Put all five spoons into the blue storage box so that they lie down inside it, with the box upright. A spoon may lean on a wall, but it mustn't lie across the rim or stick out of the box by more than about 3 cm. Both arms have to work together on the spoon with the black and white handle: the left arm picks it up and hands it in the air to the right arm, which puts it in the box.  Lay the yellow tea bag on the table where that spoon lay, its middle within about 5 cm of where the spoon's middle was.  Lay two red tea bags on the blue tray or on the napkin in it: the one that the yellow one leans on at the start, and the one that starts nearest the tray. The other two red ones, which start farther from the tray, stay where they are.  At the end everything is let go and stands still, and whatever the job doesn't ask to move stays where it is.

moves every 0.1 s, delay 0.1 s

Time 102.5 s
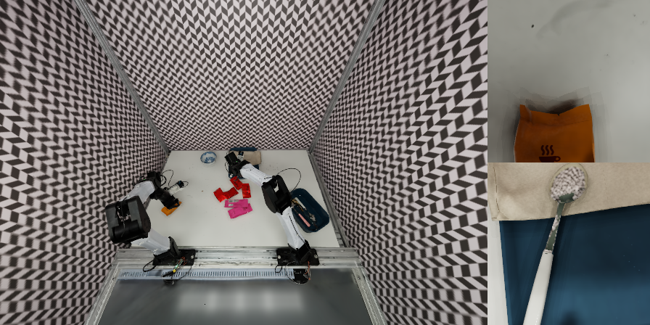C551 R484704403495579561597518485029 L389712349515598514573499432078

R494508514504505498500
R495507511504504498500
R495503510504504499500
R495501510504504499500
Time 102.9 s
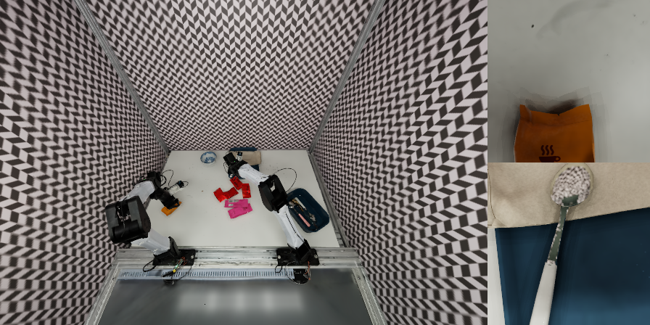C551 R482709405496580560597517483029 L389712349515598514573499432078

R495500510505504499500
R495501510505504498500
R495503509504504498500
R496501508504503498500
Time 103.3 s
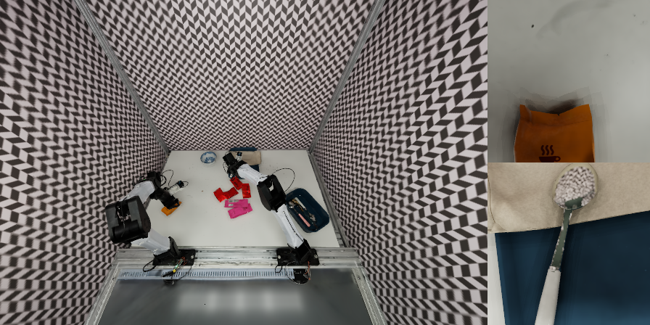C551 R481710407497579561597518482029 L389712349515598514573499432078

R497498506504503498500
R499496504504503498500
R499496504504503498500
R499496504504503498500
R499496504504503498500
R499496504504503498500
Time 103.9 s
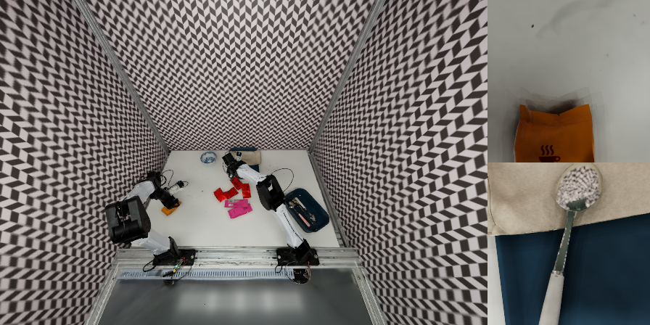C551 R480711408497579561597518482029 L389712349515598514573499432078

R499497504504502499500
R499498503503502499500
R500499503
R500499503
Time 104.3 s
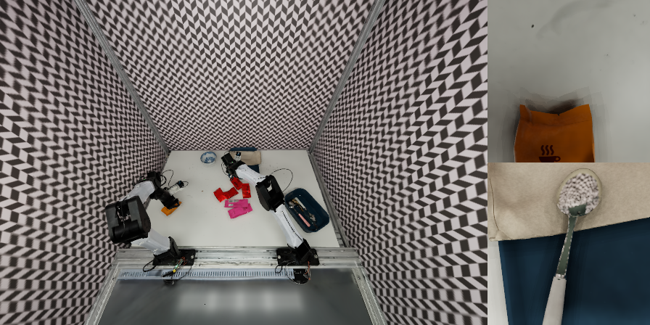C551 R480710408499578563597517481029 L389712349515598514573499432078

R499499502
R499499502
R499499502
R499499502
R499499502
R499499502
R499499502
R499499502
R499499502
R499499502
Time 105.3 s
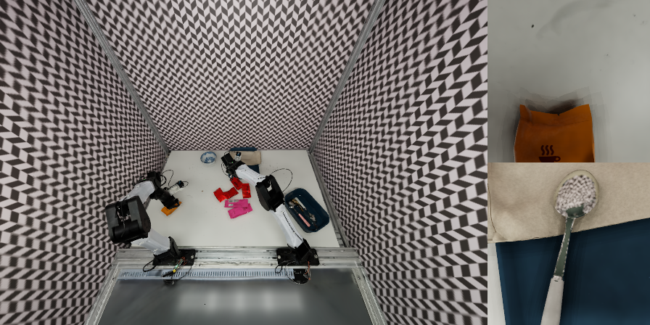C551 R480710408500577563597516480029 L389712349515598514573499432078

R499499502
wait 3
R499503501
R498506501
R497507501
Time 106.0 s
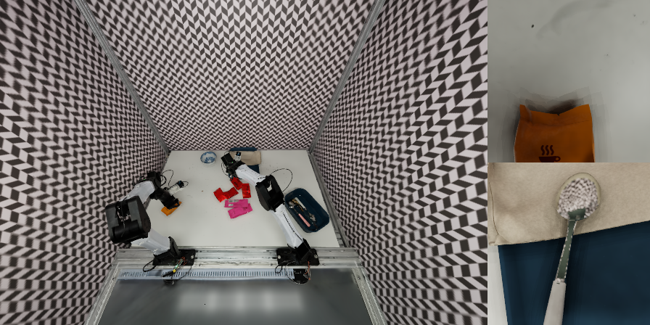C551 R480710409500577564597517480029 L389712349515598514573499432078

R497508501500501500500
R496508501
R497506501
R497505501
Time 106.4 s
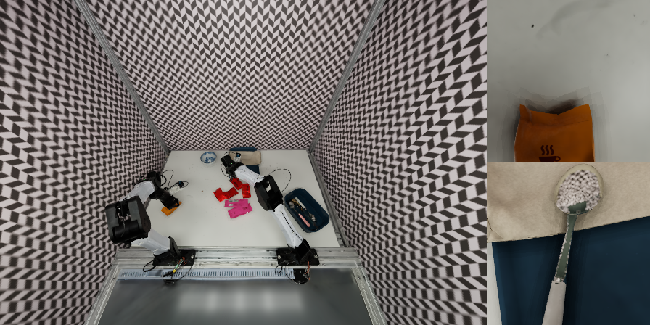C551 R479714409500577564597516479029 L389712349515598514573499432078

R497505502500502501500
R497505502
R497507501
R498509500
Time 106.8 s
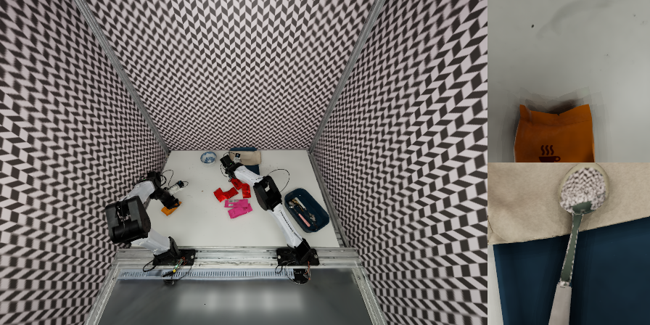C551 R478715410501577564596517478029 L389712349515598514573499432078

R498507500
R498507501
R498506502
R497505503
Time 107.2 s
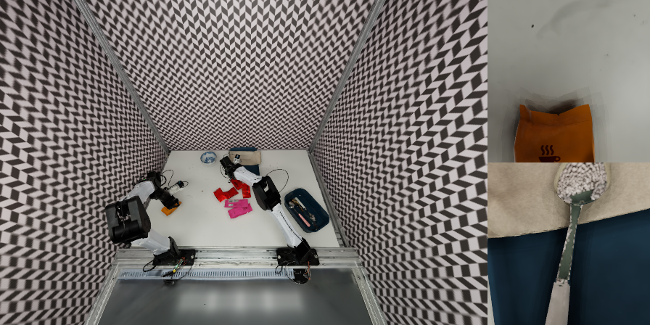C551 R478718410501577563596517478029 L389712349515598514573499432078

R497505503
R497506504
R497505503
R497506503
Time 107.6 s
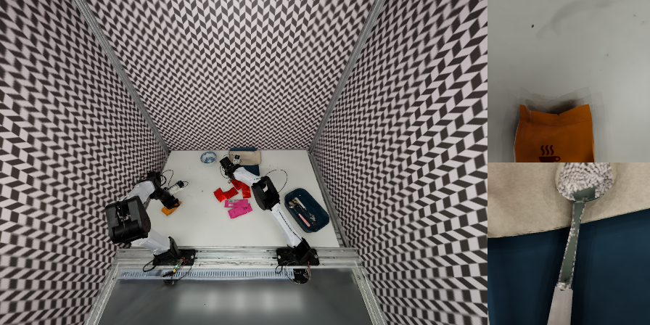C551 R477720410501577563596517478029 L389712349515598514573499432078

R498507503
R498506503
R499509501
R500511499
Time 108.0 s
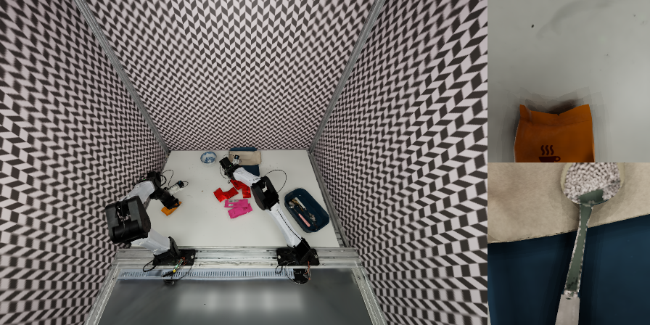C551 R476721412501576564596518478029 L389712349515598514573499432078

R501513498
R502516496
R504519494
R504520492497500498500
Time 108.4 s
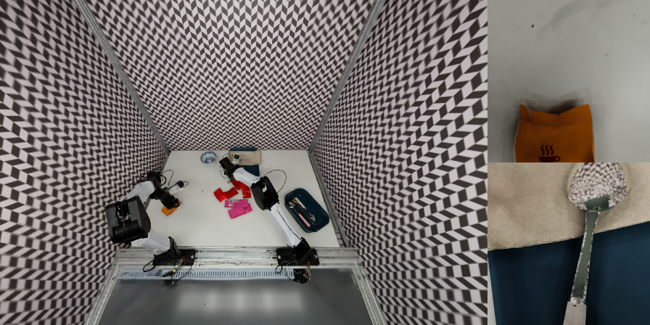C551 R476721413500575566596519478029 L389712349515598514573499432078

R500500500500500500500
R500500500500500500500
hold
hold
R500501500499500500471
